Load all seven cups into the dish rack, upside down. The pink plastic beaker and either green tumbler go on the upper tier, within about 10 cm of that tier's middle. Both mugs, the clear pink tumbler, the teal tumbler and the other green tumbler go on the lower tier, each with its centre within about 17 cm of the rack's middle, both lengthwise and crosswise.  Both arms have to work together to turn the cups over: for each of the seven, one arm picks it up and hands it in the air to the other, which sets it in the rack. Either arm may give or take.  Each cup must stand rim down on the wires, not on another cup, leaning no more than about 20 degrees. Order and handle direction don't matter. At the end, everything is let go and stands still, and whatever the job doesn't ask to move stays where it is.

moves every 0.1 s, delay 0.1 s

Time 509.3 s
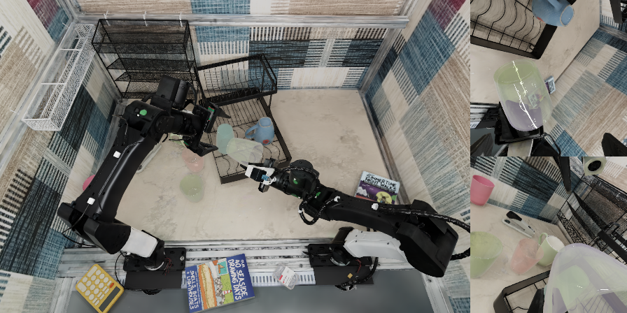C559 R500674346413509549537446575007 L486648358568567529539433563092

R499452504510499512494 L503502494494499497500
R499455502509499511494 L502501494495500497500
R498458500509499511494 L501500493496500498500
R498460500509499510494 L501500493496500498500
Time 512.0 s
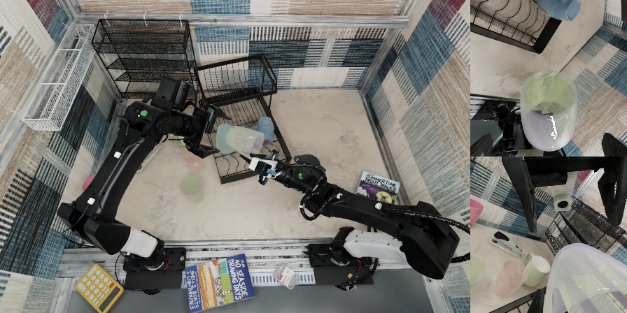C559 R500662348412496548542444571007 L487649356570567526536436568092

L520524515
L525524518502497500500
L523521520502497500500
L521519521502497500500
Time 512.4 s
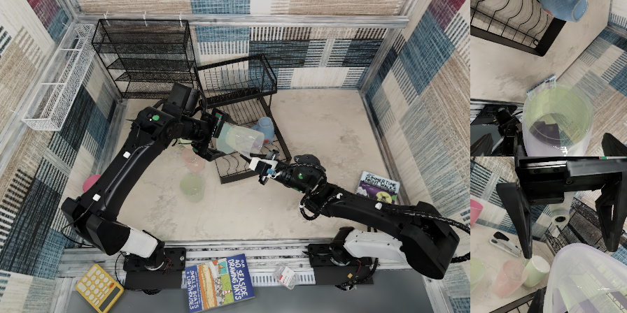C559 R500661348412495548542444571007 L492655357569568525537437568092

L516515518501497500500
L513512514
L509508511
L507507509
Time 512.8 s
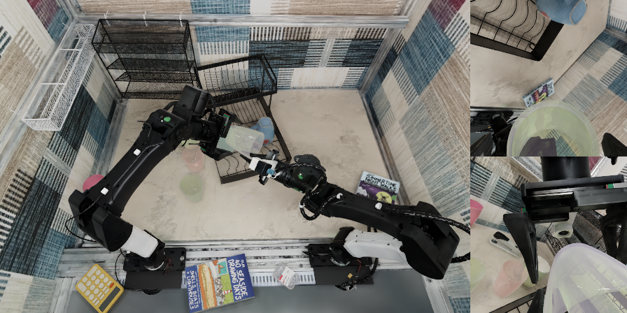C559 R500661348412495548542444571007 L496659361569567527536436568092

L505508507500499500460
L504508506499499501460
L504508505499500501460
L504507505499500501460
